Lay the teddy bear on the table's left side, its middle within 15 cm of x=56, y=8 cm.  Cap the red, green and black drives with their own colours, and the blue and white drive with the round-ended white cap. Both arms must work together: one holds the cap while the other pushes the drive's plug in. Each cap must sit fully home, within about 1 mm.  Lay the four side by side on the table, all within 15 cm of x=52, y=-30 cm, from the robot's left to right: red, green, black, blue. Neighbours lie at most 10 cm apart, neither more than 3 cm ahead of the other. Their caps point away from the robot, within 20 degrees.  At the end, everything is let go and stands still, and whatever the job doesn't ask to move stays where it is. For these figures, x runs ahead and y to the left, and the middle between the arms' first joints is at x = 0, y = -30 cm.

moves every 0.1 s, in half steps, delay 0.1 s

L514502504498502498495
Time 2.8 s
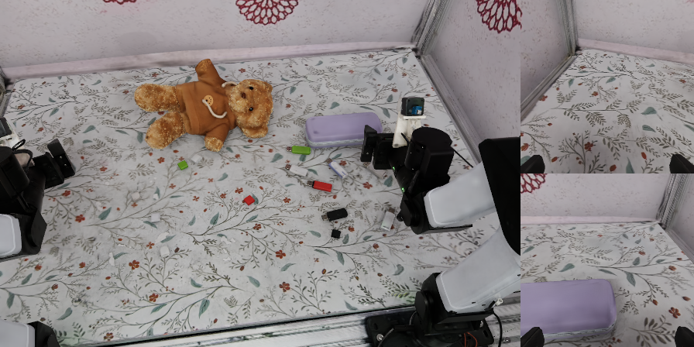C555 R562652381499527596600496502092 L384648361464529588592496539092

L529504506494506497495
L569508515487512492492
L602510524479520489495
L629506533476524487492
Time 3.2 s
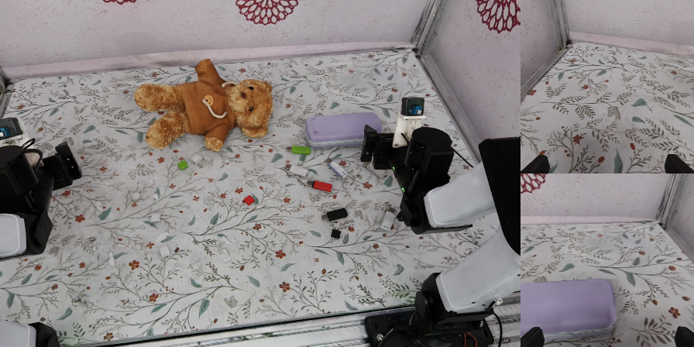C555 R562652381499527596600496502092 L393651363471535589595496532083

L637506534470522486495
L641518529463522487492
L640526525459520491495
L637538520456518494492
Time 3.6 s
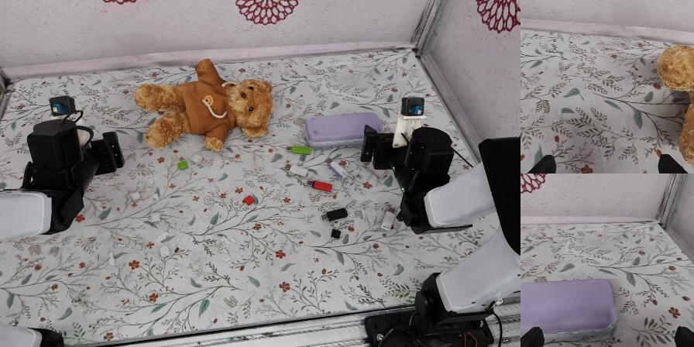C555 R562652381499527596600496502092 L419648371490546588599493515073

L637548518452518498495
L633548516453518502500
L631542515455518504500
L619536512459516509500
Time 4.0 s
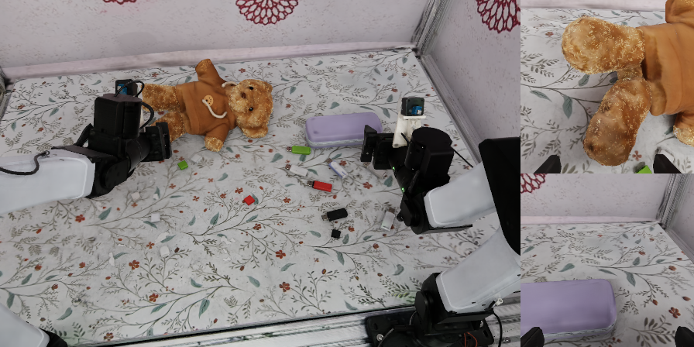C555 R562652381499527596600496502092 L444652377503562579600493502069

L610536508460514511500
L586534503466512512500
L571532499468510512500
L549530494474506511500
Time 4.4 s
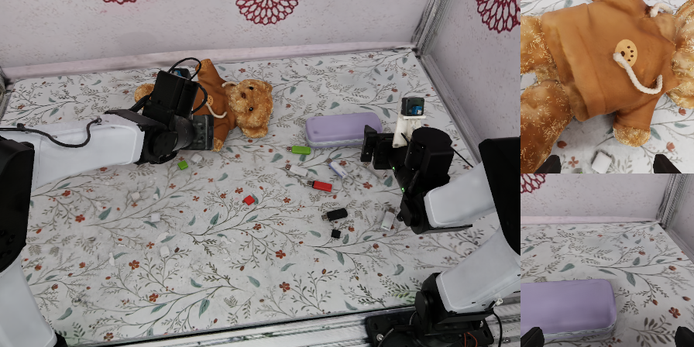C555 R562652381499527596600496502092 L462654381508572569600496492069

L539526495479504509500
L521522491483502508500
L509518491487500506500
L501512492491500505500
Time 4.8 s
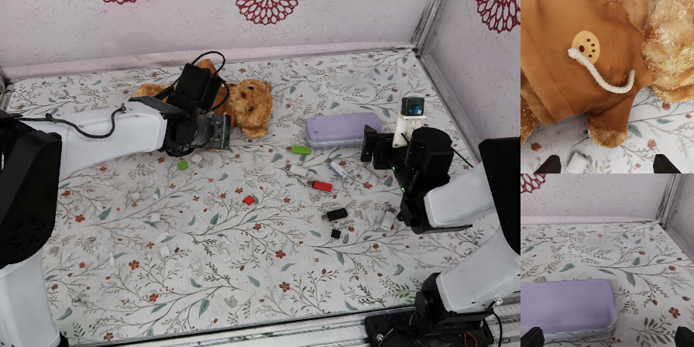C555 R562652381499527596600496502092 L467656382508577564599498490069

L501510494494498503500
L503508496494498503500
L502506498
L502506498
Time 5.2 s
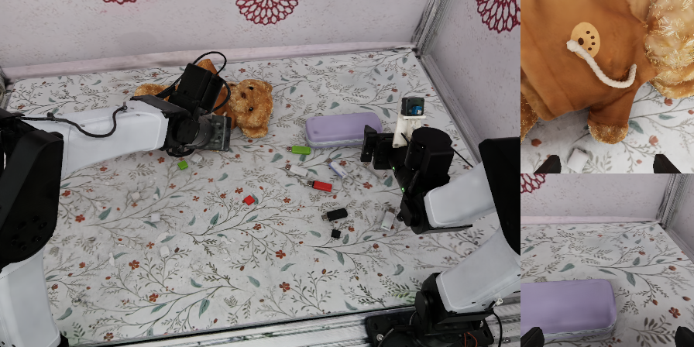C555 R562652381499527596600496502092 L467657381507578562599499490069

L499504496
L498504498
hold
hold
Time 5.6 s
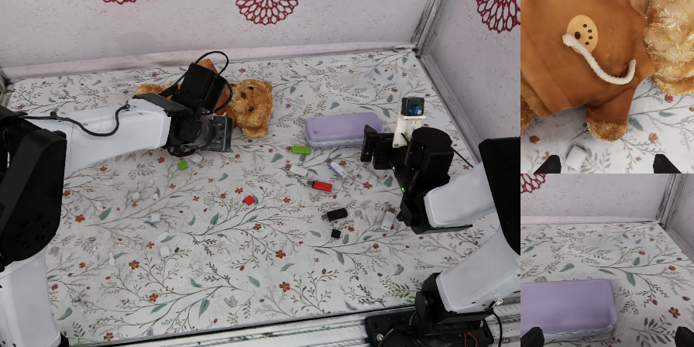C555 R562652381499527596600496502092 L467658381506579561600500490069

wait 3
L501502504
L501506506
L502520514
L503528523
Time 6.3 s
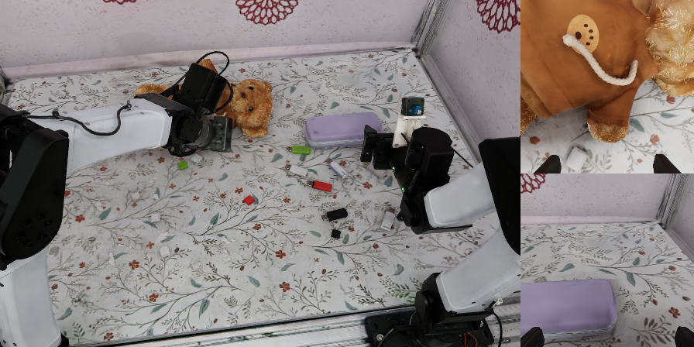C555 R562652381499527596600496502092 L467659381505580560600500491069

L504536531
L505538535504500497500
L505534537506502497500
L503530539506502497500
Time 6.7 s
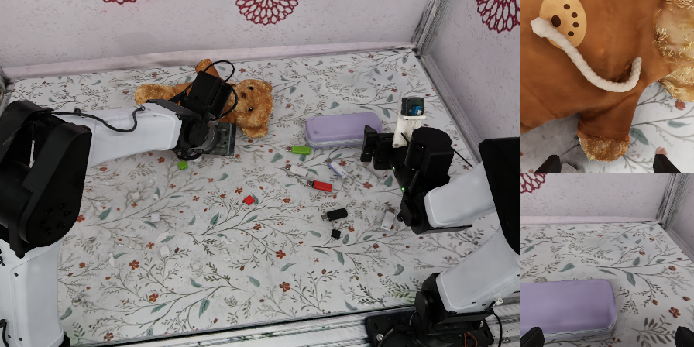C555 R562652381499527596600496502092 L469667384505580559600501491069

L501522536506500497500
L497516536506500497500
L496508528506502497500
L495504522504502497500
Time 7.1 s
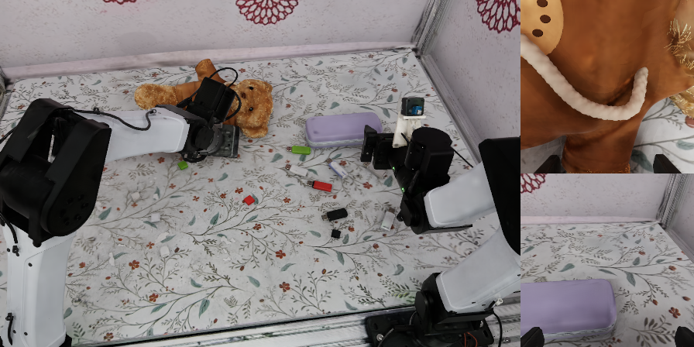C555 R562652381499527596600496502092 L470671388505580560600500491069

L494500517
L494498513
L494498511
L494498511
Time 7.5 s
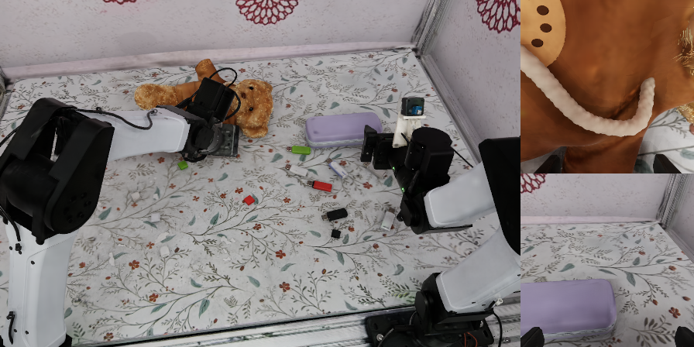C555 R562652381499527596600496502092 L470671389505579561600500492069

L495498509
L497498510
L499500504
hold
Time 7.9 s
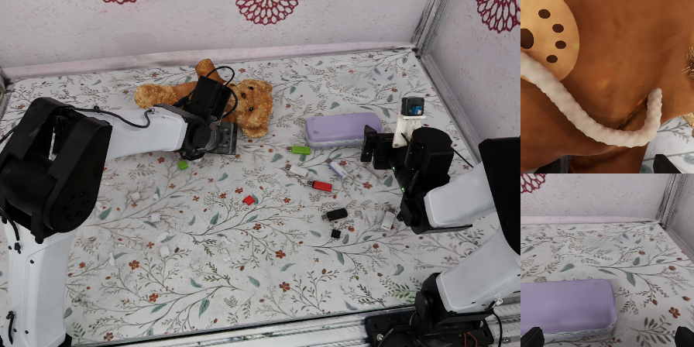C555 R562652381499527596600496502092 L469671390506579562600499491069

hold
hold
hold
hold
L498502500500500500460
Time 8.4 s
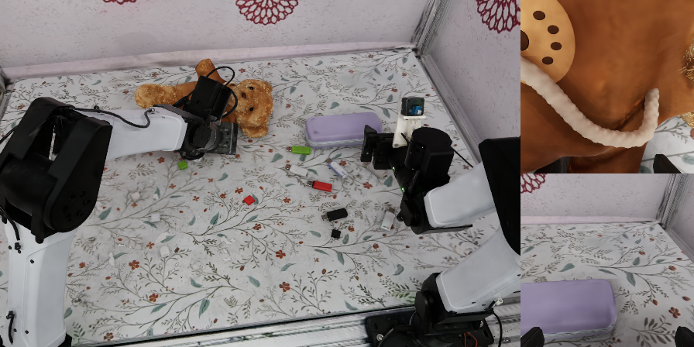C555 R562652381499527596600496502092 L469671390507578562600499490069

L498502500500500500460
L500502500500500502460
L497508492496500501462
L495510489496500503465
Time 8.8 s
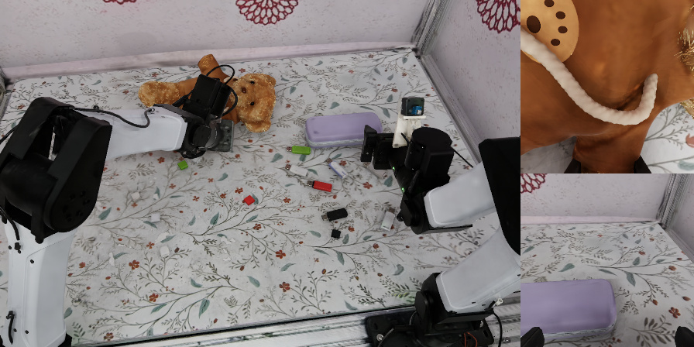C555 R562652381499527596600496502092 L470670391508577564599498490036

L495510489496500503465
L495510489496500503465
L495502489
L495494489
L495472491
L495450493
L477434491
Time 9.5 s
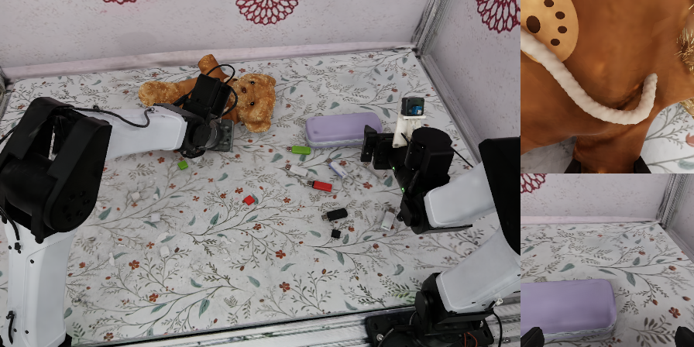C555 R562652381499527596600496502092 L469669391507578562599499490036

L461422491
L424422492
L397426499508498497490
L375432500513500496490
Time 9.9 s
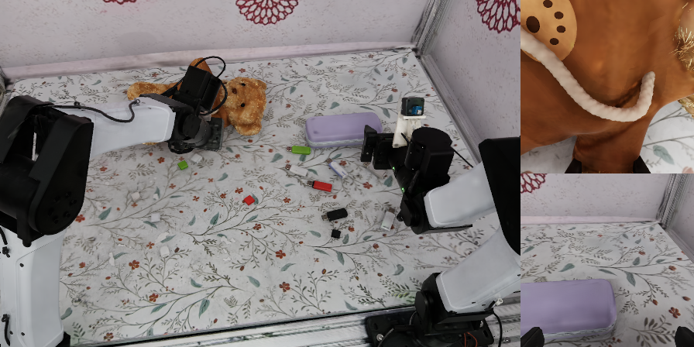C555 R562652381499527596600496502092 L459667386504583556600501491035

L370436505517502496490
L374436508521506495490
L379436512525508495490
L383436517525510497490
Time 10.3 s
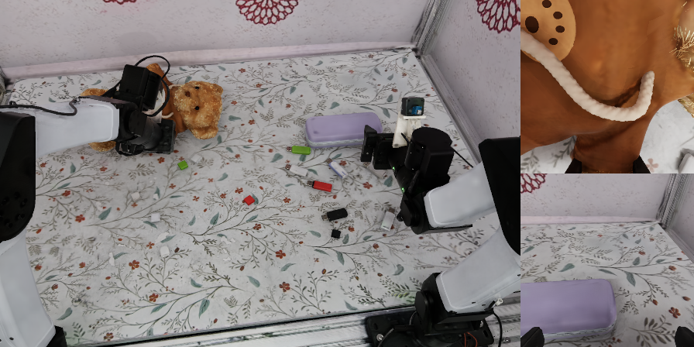C555 R562652381499527596600496502092 L434666383503585553600500495035

L385438519527512497490
L394442520526512499490
L405446520526512499490
L427452521526512501490
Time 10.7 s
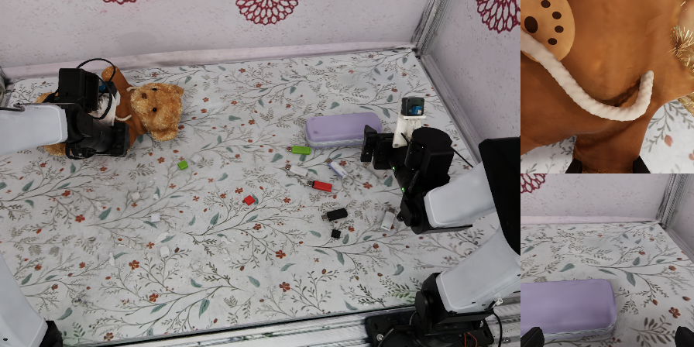C555 R562652381499527596600496502092 L412667381503585553600499496034

L439458520526512501490
L457468521524512501490
L465476522522510501490
L481488522520508503490
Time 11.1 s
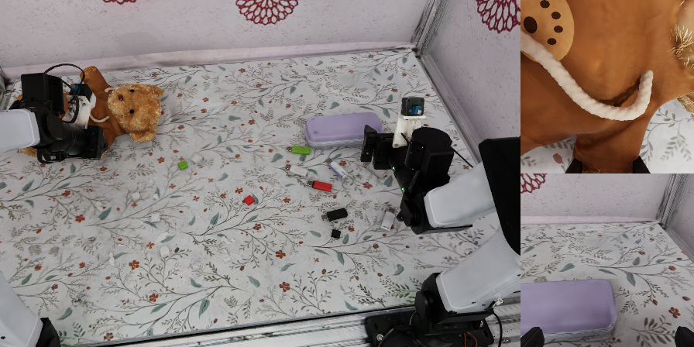C555 R562652381499527596600496502092 L402667380505583556600499493034

L493500523518506502490
L501508524516506502490
L501514522514504500490
L502514514510504499490
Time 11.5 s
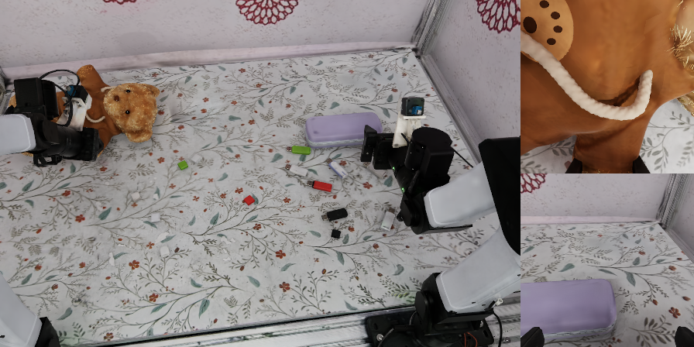C555 R562652381499527596600496502092 L401669382505580560600500491034

L503516508508502499490
L504512503
L504512501
L504510499
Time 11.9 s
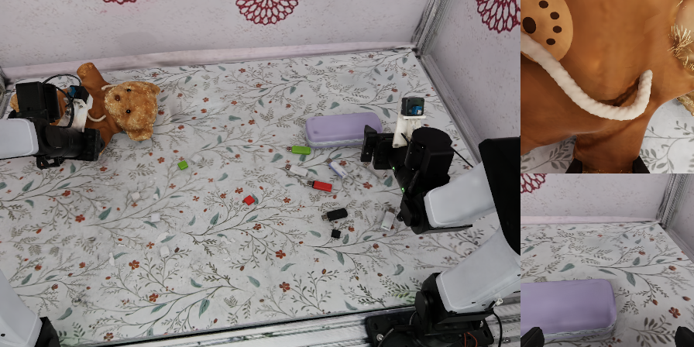C555 R562652381499527596600496502092 L401669383505578562600501491034

L504510499
L504510499
L504510499
L504508499
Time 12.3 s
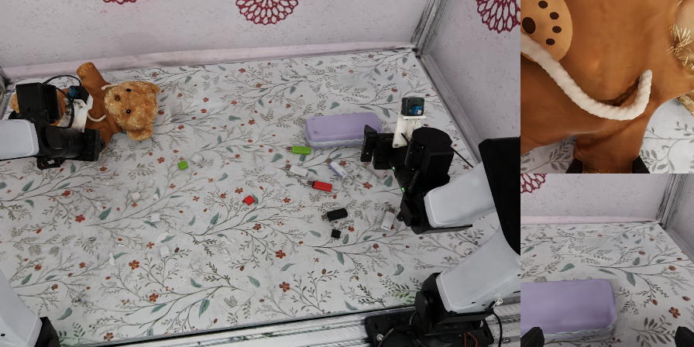C555 R562652381499527596600496502092 L401670383505578563600501491034

L503508496
L503508496
L503506494
L503506494
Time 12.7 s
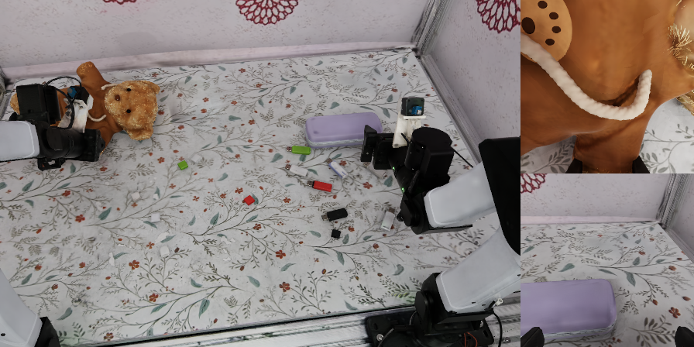C555 R562652381499527596600496502092 L401670384505577564600501491034

L503506494
L503506494
L503506494
L503506494
L503506494
L503506494
L503504496
L502504498
L502502498
L502502498
L502502498
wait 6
R494502501495496495487 L500502498498500500535
R486504502489494490487 L500502498498500500535
R465508503475484478481 L499494494498500500529
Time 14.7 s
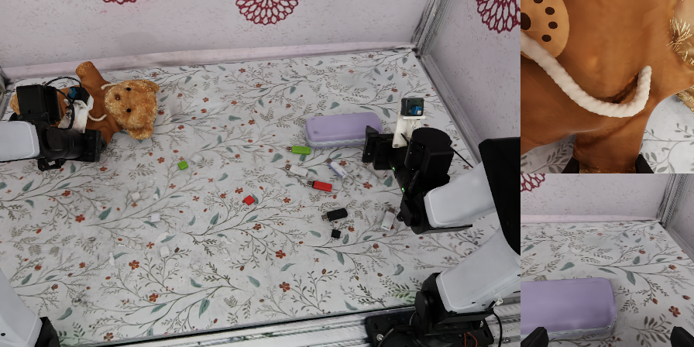C555 R562653381499529596600495502079 L402674381507581558599498490067

R448504509466474467488 L493460509510500503500
R500500500500500500494 L500500500500500500500
R500500500500500500500 L500500500
R505514493
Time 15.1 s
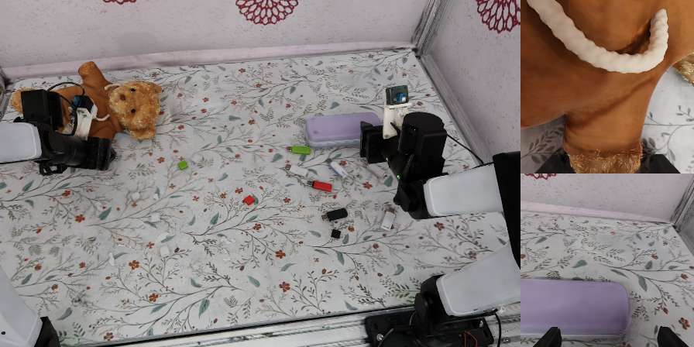C555 R559653382496535594599490508067 L402674380508581558599498490068

R493486507
R495480509
R495480509
R487482510501496496492
R480484512493492491492
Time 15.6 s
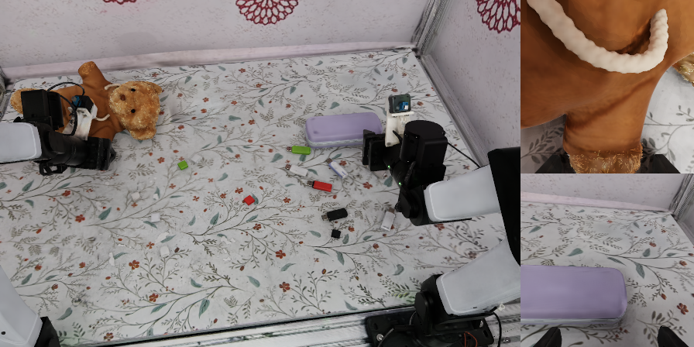C555 R559653382496536593599489509064 L402674380508581558599498490068

R460492511479480477488 L498490498
R447506507463470463492 L499482494
R429522503448456451489 L496458483
R426538494437450443492 L495434473
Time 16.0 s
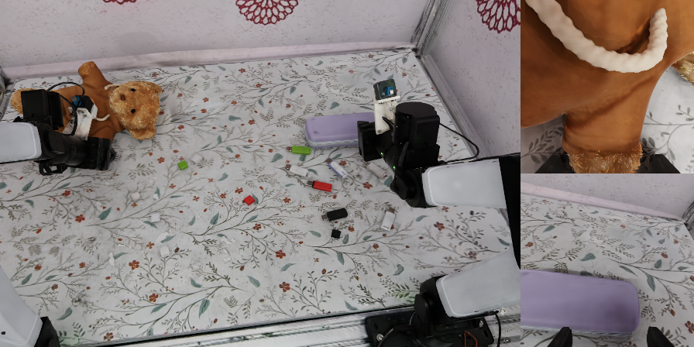C555 R550649386490545589595479522049 L403674379508582556599498489068

R425554486429442438488 L506414469499496496492
R425572476424438437492 L515398478501490494492
R428578468421432439489 L547402496491478489487
R431574461423430441492 L579414510482468482492
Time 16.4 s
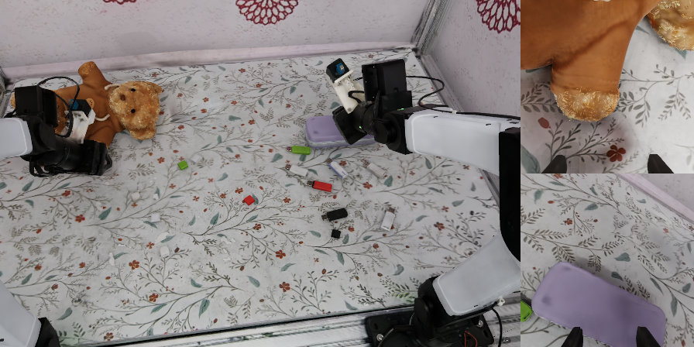C555 R536650391483571568576465555034 L406669370512589545599491493056

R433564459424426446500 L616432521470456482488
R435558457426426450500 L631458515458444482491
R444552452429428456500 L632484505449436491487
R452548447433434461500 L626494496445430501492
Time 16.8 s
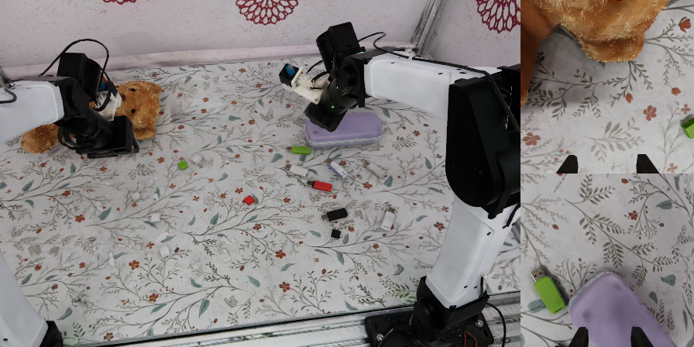C555 R522655394485590540543470585030 L430663374516595527597481512040

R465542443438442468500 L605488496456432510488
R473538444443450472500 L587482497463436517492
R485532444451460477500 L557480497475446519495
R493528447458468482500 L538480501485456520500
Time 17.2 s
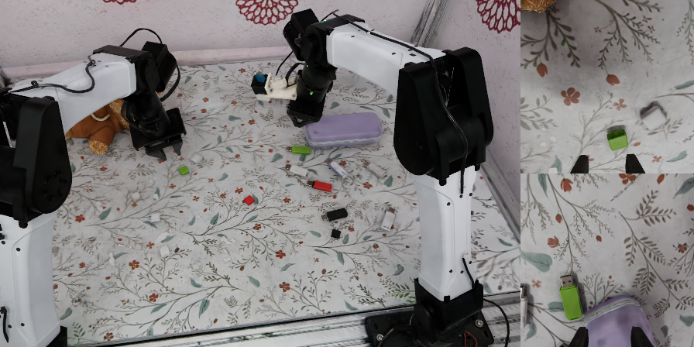C555 R515658393490598518517484597030 L450665373508600504592491539029

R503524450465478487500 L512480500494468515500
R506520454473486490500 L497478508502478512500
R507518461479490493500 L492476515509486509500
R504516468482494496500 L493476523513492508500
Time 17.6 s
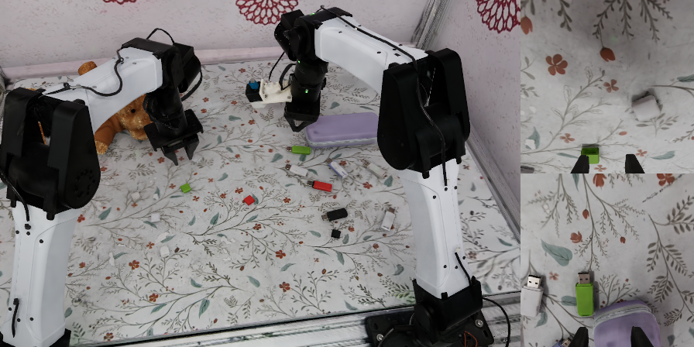C555 R514659391493599510509491599030 L453665370503600495587500549028

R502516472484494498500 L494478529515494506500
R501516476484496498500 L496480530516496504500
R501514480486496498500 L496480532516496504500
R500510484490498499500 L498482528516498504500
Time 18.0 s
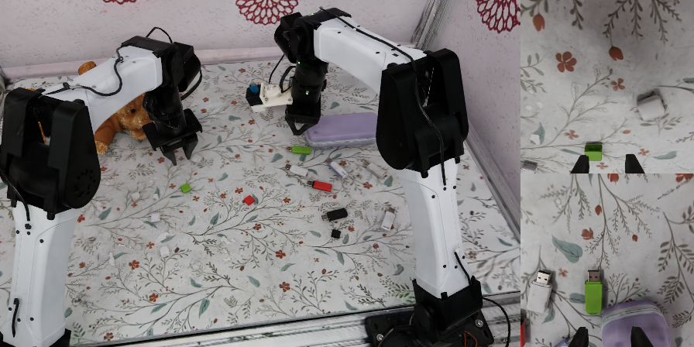C555 R515660389494600505507496600030 L452664370501600496586501551028

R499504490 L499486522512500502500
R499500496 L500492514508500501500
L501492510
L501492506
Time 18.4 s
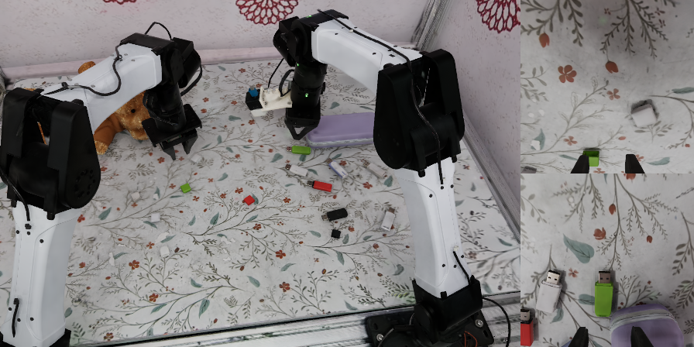C555 R515661387494600502507499600030 L452663373500600500586500552028

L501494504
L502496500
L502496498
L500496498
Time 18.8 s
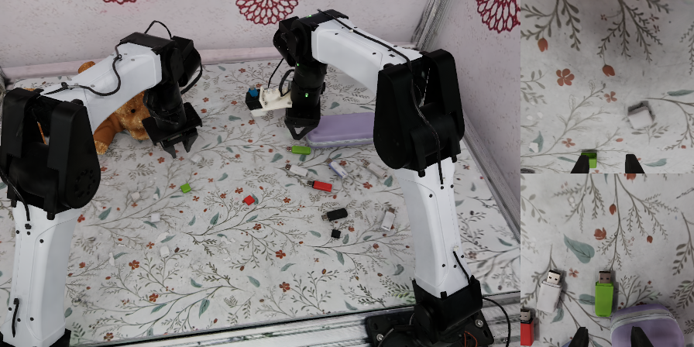C555 R515661387494600502507499600030 L452663373500600501586499552028

L500496498
L500496498
L500496498
L500496498
L500496498
L500496498
L500496498
R502506500 L504498488500500498504
R502514500 L505500478
R502532498500504500500 L508508453500500498508
R505552493498506498500 L517512434500500498506
R508564489496508497500 L523518430
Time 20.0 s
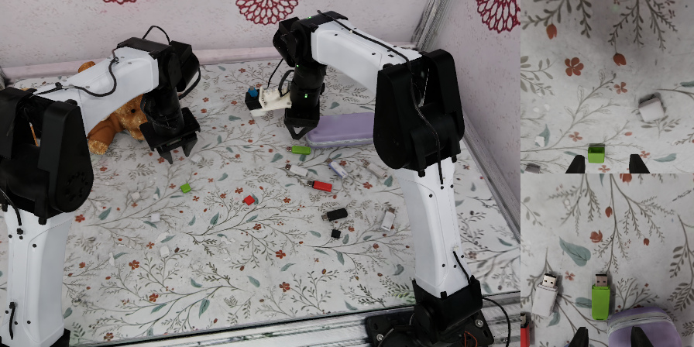C555 R514663388494600502507498600030 L451664366499600500586501551037

R505562493496508497500 L526520441
R502556498500508498500 L521526464504498497500
R502550498500506498500 L513530481
R503538496 L510532497
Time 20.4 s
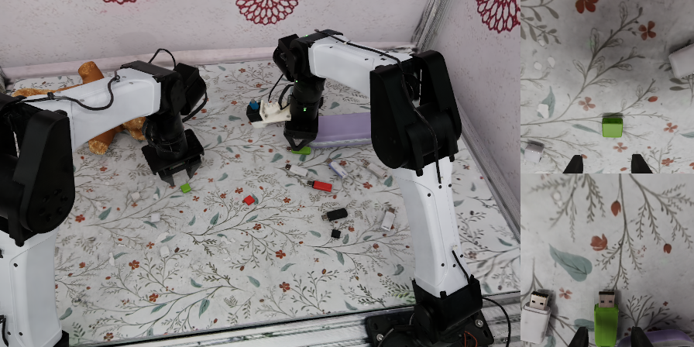C555 R515671387494600501509499600030 L454666357499600500587500550037

R502530498 L506534501
R504522497 L506534501
R507516493 L506536499
R507514491 L504534499
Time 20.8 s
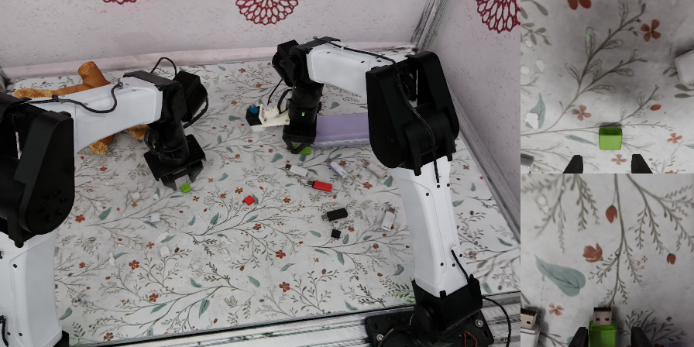C555 R514674388494600502510498600030 L454670358500600502586499551037

R508514489 L504534497
R508512489 L505530495
R508512489 L503528492
R507508491 L501526492
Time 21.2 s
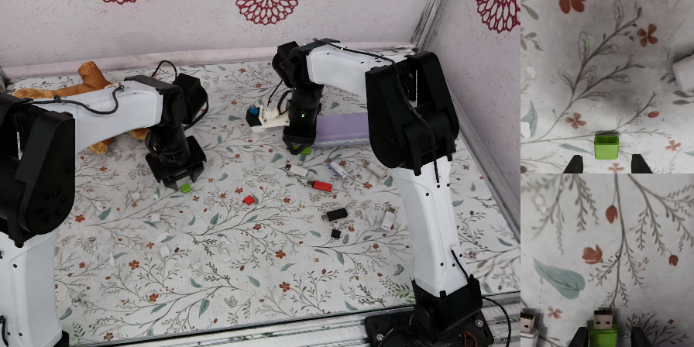C555 R515675387494600501510499599030 L455671358501600504586497551037

R504504497 L501526490494500501500
R504502499 L501524490494500501500
L501520492494500501500
L499514494
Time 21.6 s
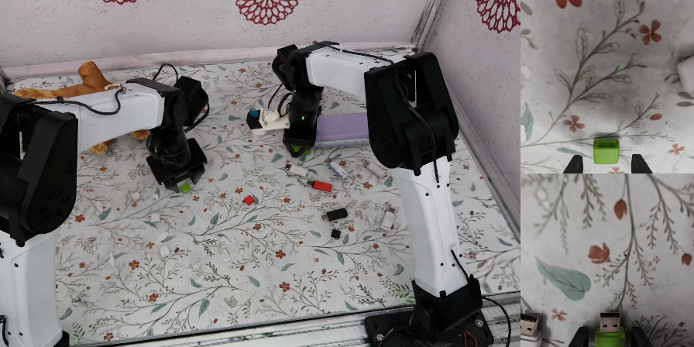C555 R515675386495600501511499599030 L455673358501600502586498551037

L498506498
L498500498
L500500500
hold
hold
L498502500
L500502502
L500504502
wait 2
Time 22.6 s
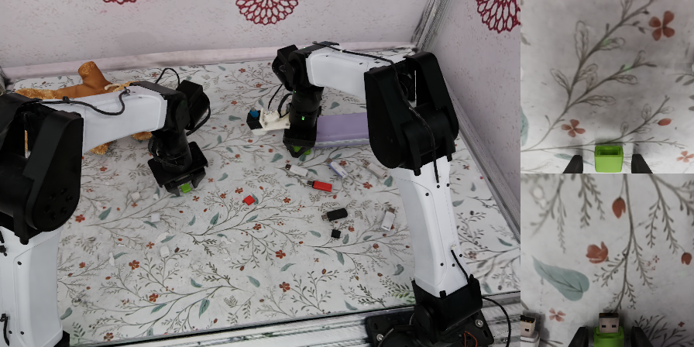C555 R515675387495600501511499599030 L455674357501600501586499551037

hold
hold
R500498500500500502470
R500498500500500500470
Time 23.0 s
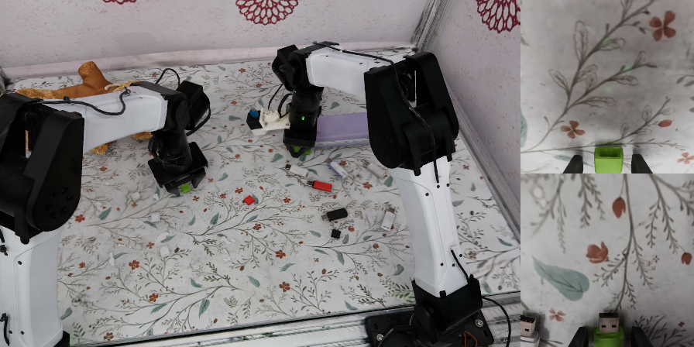C555 R515676386495600501511499599018 L455674357501600501586499551037

R498498500500500502483
R498498500500500500483
R498498500500500500483
R490496499
R482494498
R468492498
R454492496
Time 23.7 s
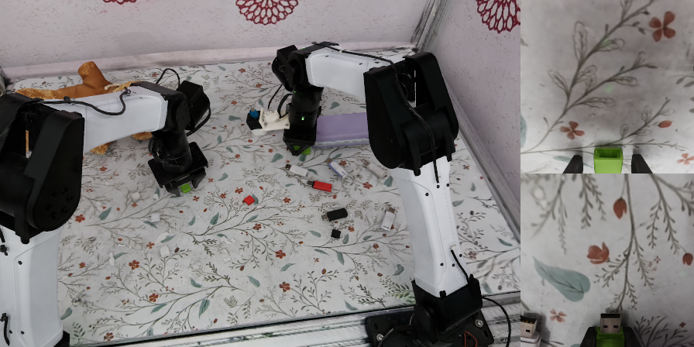C555 R514675386496600501511499599018 L455675357501600501586499551037

R450496497
R454506494
R473510494
R484508498
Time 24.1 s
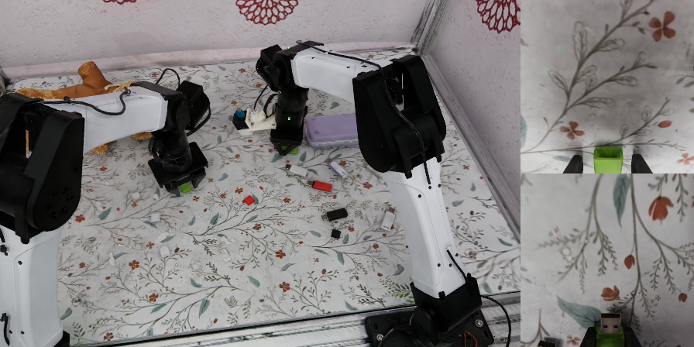C555 R507675385495600502510499600018 L455675357501600501586499551037

R494502503
R495500505
R495500505500502500520
R496500503500502500520
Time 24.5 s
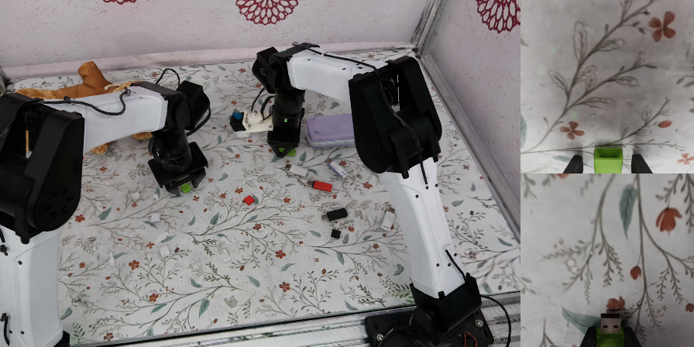C555 R506675385495600501511499599020 L455675357501600501586499551037

R496500503500500500517
hold
hold
hold
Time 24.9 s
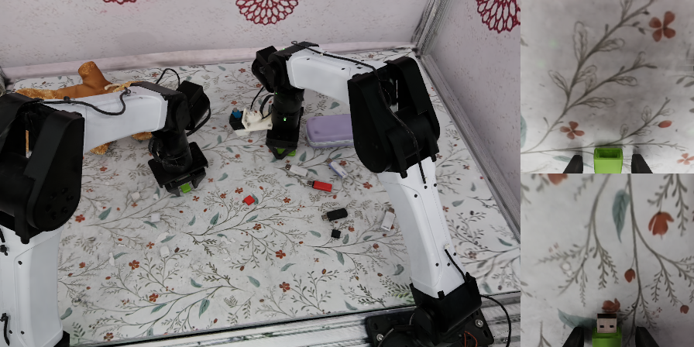C555 R506675386495600501511499599036 L455675357501600501586499551037

R502500498501500508500
R504500499502500516500
R513500496505498537500
R515498492505498557500
R519496494507496568500
